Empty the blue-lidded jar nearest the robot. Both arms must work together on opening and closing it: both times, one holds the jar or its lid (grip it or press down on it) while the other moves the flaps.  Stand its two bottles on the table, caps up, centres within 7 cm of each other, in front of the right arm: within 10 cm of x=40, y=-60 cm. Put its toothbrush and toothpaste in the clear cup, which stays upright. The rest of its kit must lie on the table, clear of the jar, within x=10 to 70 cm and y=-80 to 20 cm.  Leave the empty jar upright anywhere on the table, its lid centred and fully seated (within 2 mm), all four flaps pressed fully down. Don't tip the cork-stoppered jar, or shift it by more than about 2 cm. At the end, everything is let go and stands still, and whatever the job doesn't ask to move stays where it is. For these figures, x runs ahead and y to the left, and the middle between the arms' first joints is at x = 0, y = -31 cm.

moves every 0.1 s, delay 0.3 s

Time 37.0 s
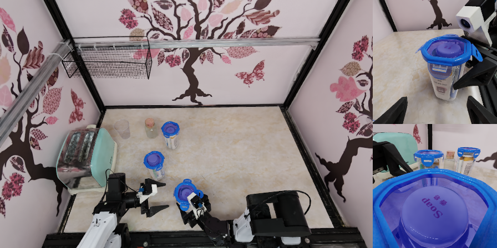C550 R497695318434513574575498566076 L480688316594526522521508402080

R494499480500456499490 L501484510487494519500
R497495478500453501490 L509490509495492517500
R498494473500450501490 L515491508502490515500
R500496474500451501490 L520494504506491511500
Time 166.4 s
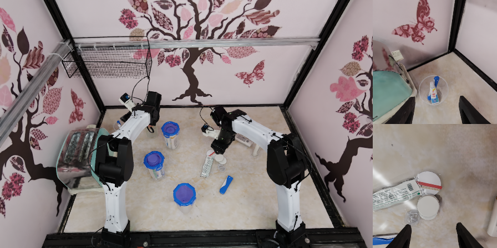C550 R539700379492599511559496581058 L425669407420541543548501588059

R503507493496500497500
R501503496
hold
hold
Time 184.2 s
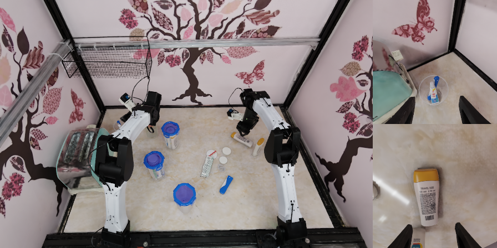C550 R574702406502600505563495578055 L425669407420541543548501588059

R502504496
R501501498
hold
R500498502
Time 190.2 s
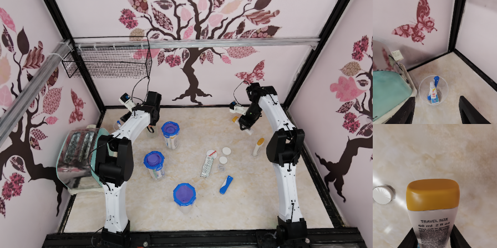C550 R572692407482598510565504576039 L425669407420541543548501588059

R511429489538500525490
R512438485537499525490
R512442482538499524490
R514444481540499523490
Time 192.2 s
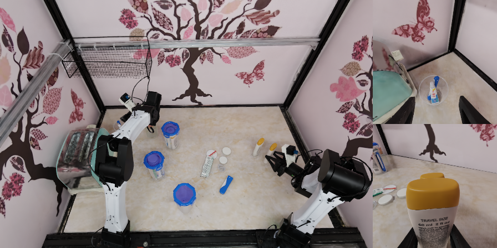C550 R596700372438516577578504562039 L425669407420541543548501588059

R500484503509498495490
R500482503509498495490
R500482503509498496490
R500482502508498496490
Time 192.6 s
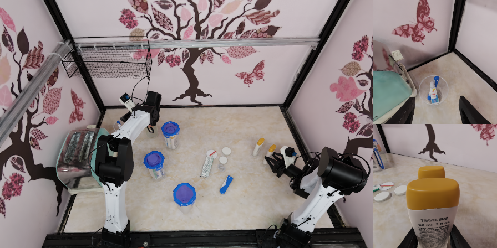C550 R596702373438515577578502562039 L425669407420541543548501588059

R500483502508498496490
R500485502506498497490
R500486502506498497490
R501489502504499497490
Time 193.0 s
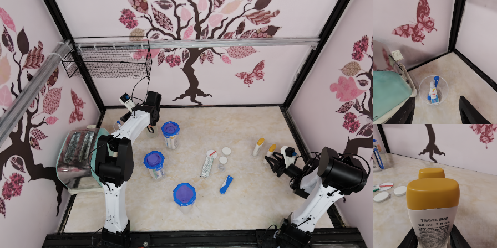C550 R596701373438514577578500562039 L425669407420541543548501588059

R501493501503500498490
R501497501
hold
hold
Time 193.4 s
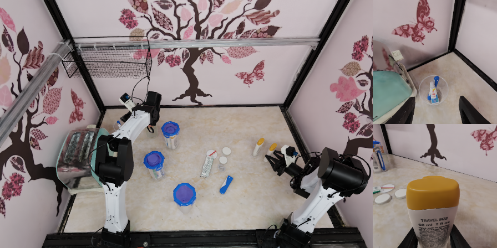C550 R596698373437512577577495564039 L425669407420541543548501588059

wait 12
R500506502498499501490
R498512502497499502490
R497516503496498502490
R496519503495498503490
R497514503497498501490
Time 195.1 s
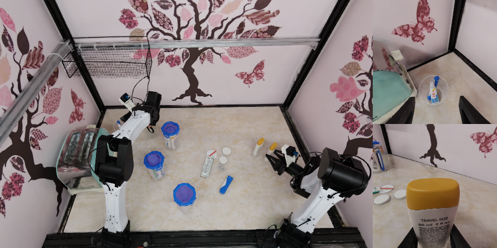C550 R596698373437512577577494563039 L425669407420541543548501588059

R499512502
R499510501
R499510501498499500490
R499507501
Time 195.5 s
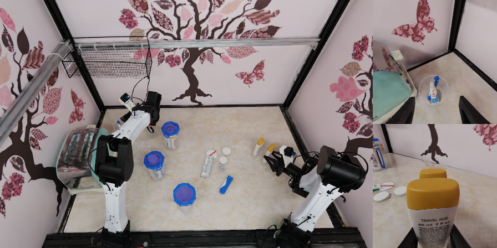C550 R596702374436513576576498565039 L425669407420541543548501588059

R499505501
R499505500
R499505500
R499505500
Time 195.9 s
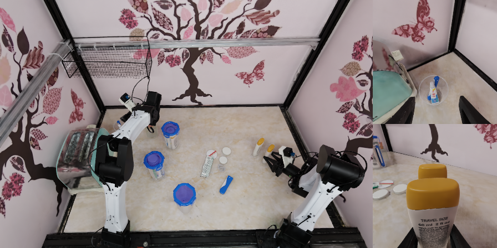C550 R596704374436514576576498565039 L425669407420541543548501588059

R499505499
R499505499
R499504499
R499502500
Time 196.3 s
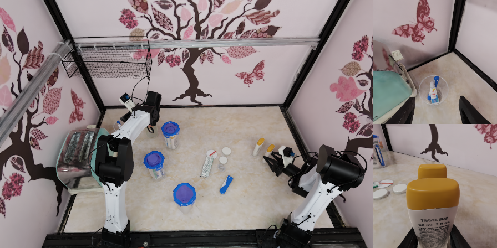C550 R596704374436514576576498565039 L425669407420541543548501588059

hold
hold
hold
hold
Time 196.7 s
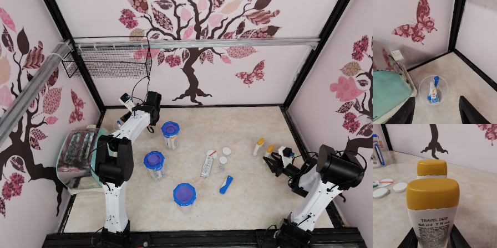C550 R596705374436515575576499565039 L425669407420541543548501588059

R500496500502500501490
R500493500504499501490
R500494499505499502490
R501496498504499502490
R501498497503500502490
R501499497
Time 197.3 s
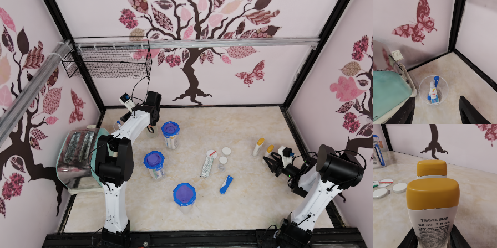C550 R596705374436514575576499565039 L425669407420541543548501588059

R501500497
R501500497
R501500497
R501501497
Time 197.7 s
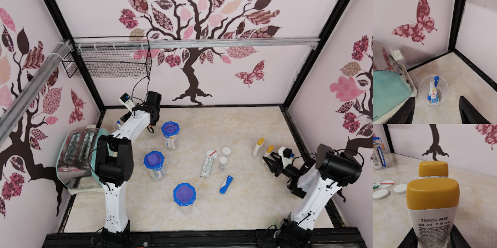C550 R595705375435511575575498566039 L425669407420541543548501588059

R501501497
R501501497
R501501498
hold
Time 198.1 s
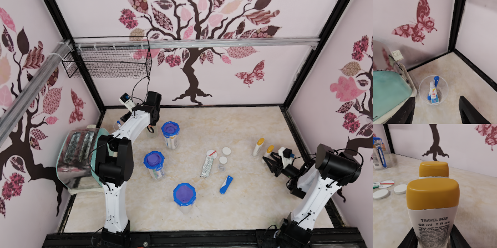C550 R595705374435510575575498566039 L425669407420541543548501588059

hold
hold
R500500499499500501540
R499501499499500501540
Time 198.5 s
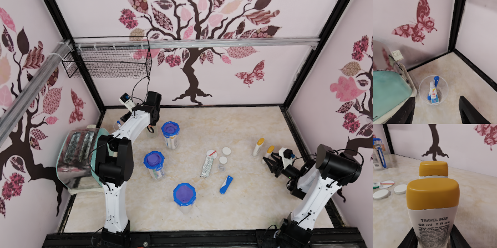C550 R595705374435510575576498565039 L425669407420541543548501588059

R500500500499500501533
R500500500500500500508
hold
hold
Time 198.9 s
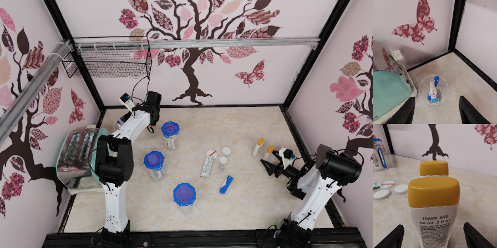C550 R595705374435510575576499565079 L425669407420541543548501588059

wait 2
R504498496500502500500
R508497491499504501500
R514492485499507501500
R516486483501509499500
R516481485503508498500
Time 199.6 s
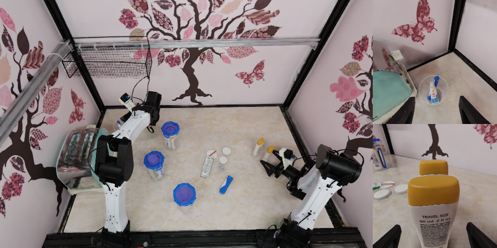C550 R596706373436511576576500565085 L425669407420541543548501588059

R510484491503505498500
R508487494502504498500
R506489493502504498500
R507489492502504498500
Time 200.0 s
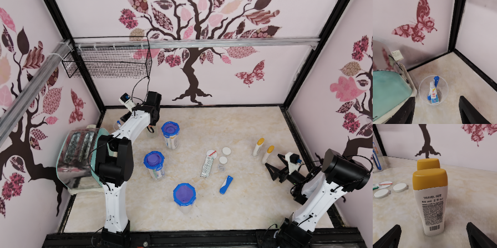C550 R601704367443511582582502557085 L425669407420541543548501588059

R507490493502504498500
R506490495502504498500
R505490495502503498500
R506490495502503498500
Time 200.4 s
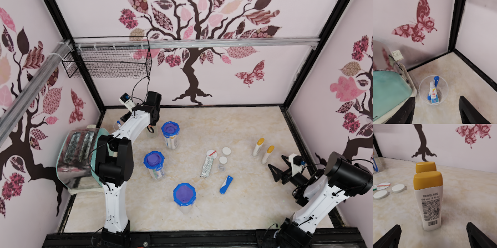C550 R603702365447511584585502553085 L425669407420541543548501588059

R507490496502503498500
R504493497502502498500
R501495499
R500496500
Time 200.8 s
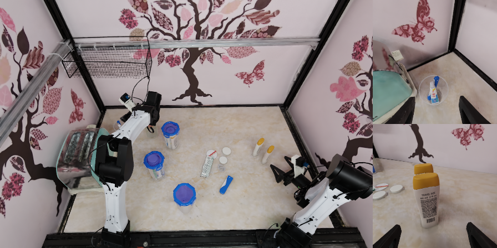C550 R605700363450511586587501550085 L425669407420541543548501588059

R500495500
R500495500
R500495500
R500495500
R500496501
R500498500
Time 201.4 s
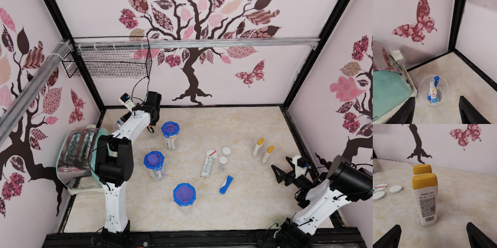C550 R606700362451511587587501549085 L425669407420541543548501588059

hold
hold
hold
hold
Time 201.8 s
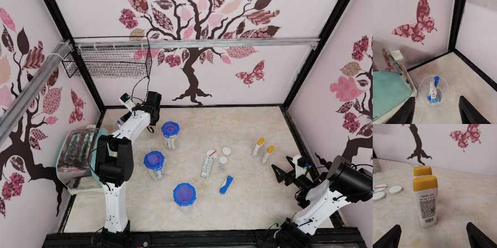C550 R606699362452510587587500549085 L425669407420541543548501588059

hold
hold
hold
hold
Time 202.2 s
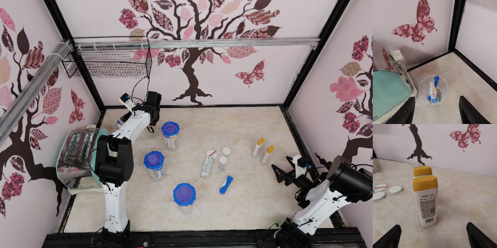C550 R606699362452510587587499549085 L425669407420541543548501588059

hold
hold
hold
hold
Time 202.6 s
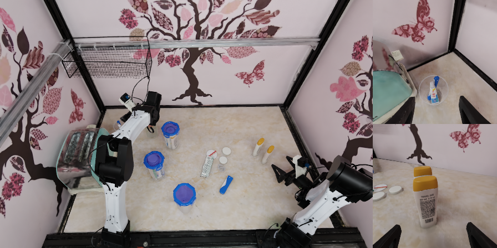C550 R606699362452510587587499549085 L425669407420541543548501588059

done
